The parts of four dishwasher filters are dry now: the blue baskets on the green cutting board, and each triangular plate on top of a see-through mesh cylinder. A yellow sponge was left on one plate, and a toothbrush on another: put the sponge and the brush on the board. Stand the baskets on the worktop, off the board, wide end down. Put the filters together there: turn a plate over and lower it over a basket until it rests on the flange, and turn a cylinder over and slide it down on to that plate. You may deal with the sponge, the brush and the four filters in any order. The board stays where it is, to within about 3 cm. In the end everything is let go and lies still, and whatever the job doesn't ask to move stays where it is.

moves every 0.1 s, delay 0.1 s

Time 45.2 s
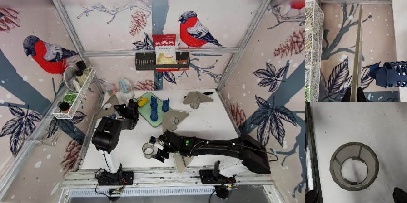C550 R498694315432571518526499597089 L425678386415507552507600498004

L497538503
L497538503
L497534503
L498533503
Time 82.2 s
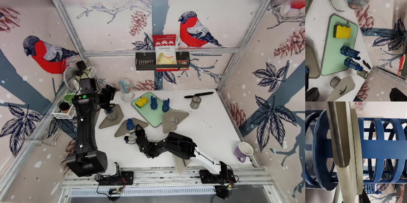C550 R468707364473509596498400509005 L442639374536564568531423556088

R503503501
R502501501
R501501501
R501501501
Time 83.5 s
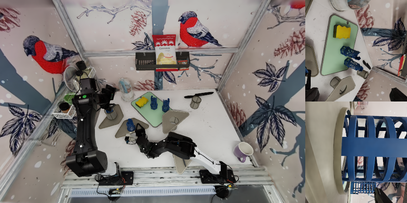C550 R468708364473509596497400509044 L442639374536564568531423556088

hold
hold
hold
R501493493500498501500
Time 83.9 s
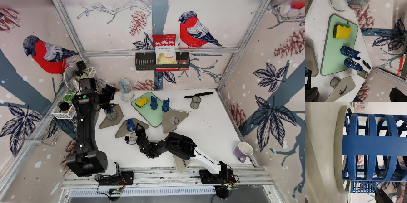C550 R468708364474509596497400509045 L442639374536564568531423556088

R502484486501497502500
R501484474501495502500
R499481465501493503500
R495481458501491504500
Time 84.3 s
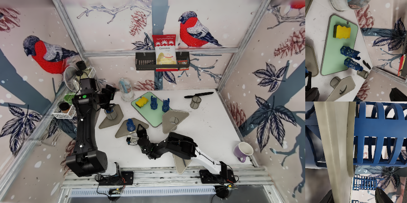C550 R471709359471511595494401509045 L442639374536564568531423556088

R493482457501491504500
R500480473500496504500
R506478488499501504500
R519467508497506502500
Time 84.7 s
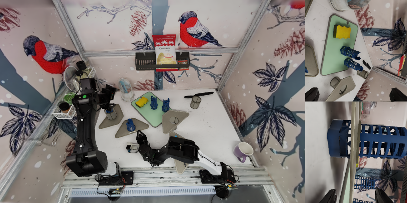C550 R471709350467512594492401510045 L442639374536564568531423556088

R527456520495510500500
R534440532492511502505
R538431541489513505505
R545438546485514512511
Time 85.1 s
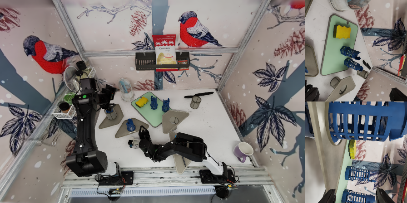C550 R480695359477517596493402516050 L442639374536564568531423556088

R547449547482515518509
R548460548481516527513
R549466548481517533509
R551468545482519538513
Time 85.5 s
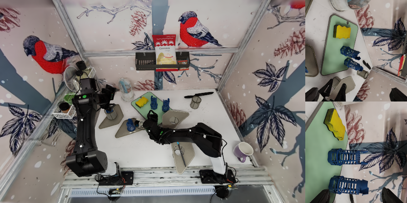C550 R499680380494531595522408531068 L442639374536564568531423556088

R552465543484520542509
R555464539486522545513
R558464536487523546509
R562470531487525547510
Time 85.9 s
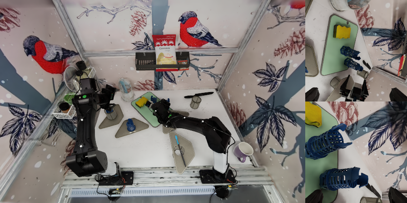C550 R520673396505543590563429531084 L442639374536564568531423556088

R564476527486526548506
R567486521487527548500
R568493516487529547500
R569508507488530542500
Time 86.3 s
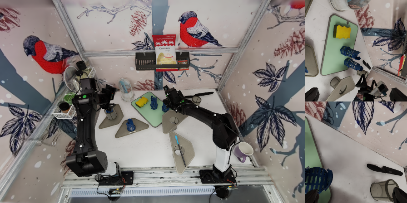C550 R542672406512556582590459515088 L442639374536564568531423556088

R568518501488530538500
R564521500494528533500
R561522501499526529500
R554526499501522521500
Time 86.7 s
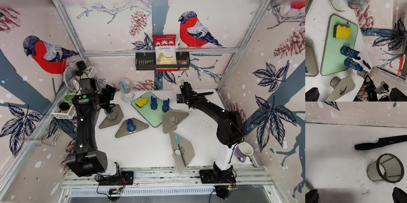C550 R571685408520570568598489482088 L442639374536564568531423556088

R546525501503519516500
R534518504505514510500
R526513507505511506500
R512507509505506504500
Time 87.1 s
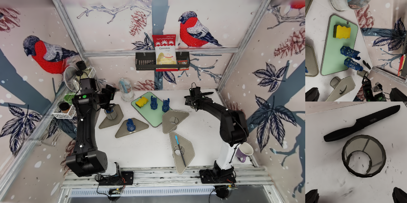C550 R583693407525572564594496467088 L442639374536564568531423556088

R504505508504503503500
R499504505503501503500
R498501503502500502500
R498500503
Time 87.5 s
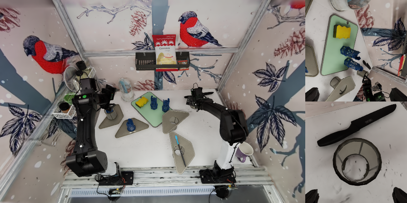C550 R585694408526571565594498465088 L442639374536564568531423556088

R498500502
R498500502
R498501502
R499501501
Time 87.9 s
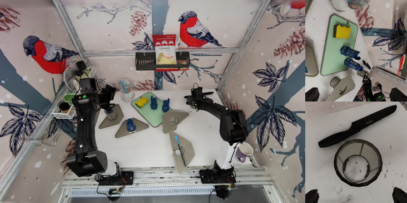C550 R584694409525571566594499465088 L442639374536564568531423556088

hold
hold
hold
hold
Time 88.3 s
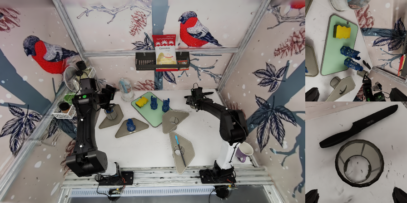C550 R584694409525571566594500465088 L442639374536564568531423556088

hold
R502501509501500500500 L508503500496498495500
R504502518502500500500 L516505499491497490500
R508512527502501500500 L534511497481493480500
R511516535503502500500 L548515496473489473500
R512517536503502500500 L556522496467488471500
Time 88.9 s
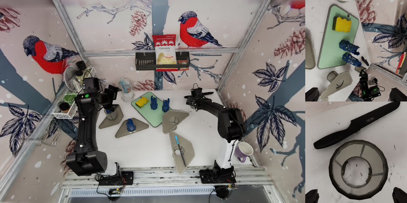C550 R588702415526572564593499463088 L454640373545567559518428567088

R511518534503502500500 L557526495465487473500
R509512524503502500500 L547520495470488479500
R507506516503502500500 L540511495476489483500
R503497510503502500500 L524506498484491489500
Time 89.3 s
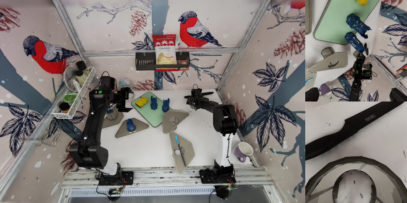C550 R591711420528573562592499460088 L469646371555571545502445584088

R501491509504501499500 L513506502490493494500
R499489509504500499500 L504507504493494497500
R499489508503500499500 L501507505495496498500
R500490507 L500507505496496499500
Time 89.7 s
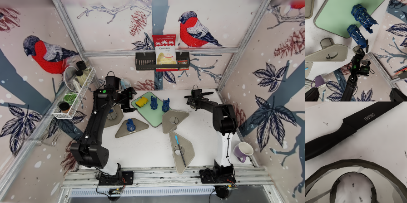C550 R591711420528573563591499460088 L472645370556570543496450587088

R500490507 L499507505497497500500
R500492505502500499482 L499507505497497500500
R500496502501500499482 L499507505497498500500
R500500500500500499489 L499507504497498500500
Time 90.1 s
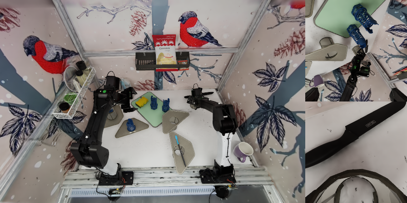C550 R591708422528571564591501459076 L472646371556570543494451587088

R500500500500500499494 L499505503
R500500500500500499494 L499502501
R500500500500500500494
R500486497500500500504
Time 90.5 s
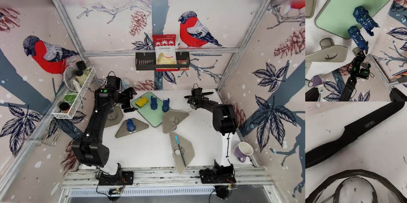C550 R591708422529571564591500459076 L472647372556571542493453588088

R501471494
R492462494500499502500
R483454494501498505500
R468440496506497510500
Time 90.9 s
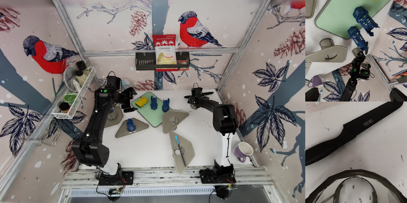C550 R591706421529573562591498459076 L472647372556571542493453588088

R452432497509496516500
R438427496512496523500
R431424496514497528500
R428421497518499534500
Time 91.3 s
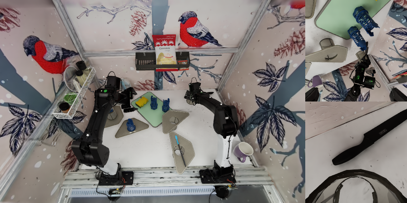C550 R573686423513569571591520464076 L472647372556571542493453588088

R427417499522499539500
R426426495521499544500
R424431493520499547500
R420437486517496550500
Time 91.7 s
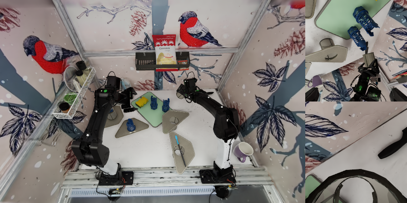C550 R554672422493558581579552469076 L472647372556571542493453588088

R417444480514494552500
R415454471510490551500
R415458465507487550500
R419462456504483548500
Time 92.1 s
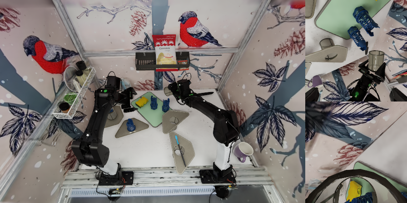C550 R528666416466543584551583477076 L472647372556571542493453588088

R422464450502481547500
R428465443499480544500
R432464439497479543500
R442464439496479538500
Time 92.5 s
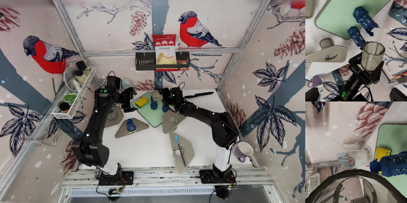C550 R505667401440530574520595477076 L472647372556571542493453588088

R451463441496480535500
R463461450498483529500
R471459458499485525500
R481469473501490518500
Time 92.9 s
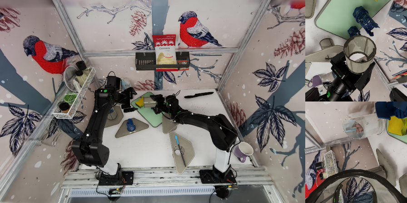C550 R490665387423517561498596471076 L472647372556571542493453588088

R488481484501493513500
R495486490502495508500
R497490491501496505500
R497494491501496504500
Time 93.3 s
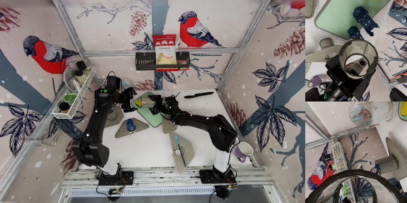C550 R488662385421512560492596471076 L472647372556571542493453588088

R498496492501496503500
R498496492501496503500
R498497492501496502500
R498497493500497502500
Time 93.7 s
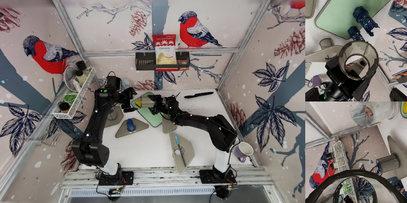C550 R488662384420511558492595471076 L472647372556571542493453588088

R499496495
R499494497
R500495497
R500495498
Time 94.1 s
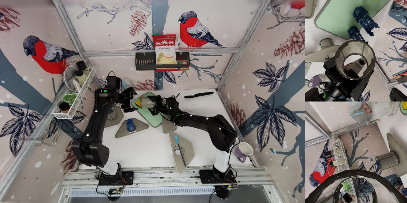C550 R488662384419510557491595471076 L472647372556571542493453588088

R500495499
R500495499
R500495499
R501496499
R501496500
R501496500
R501497500
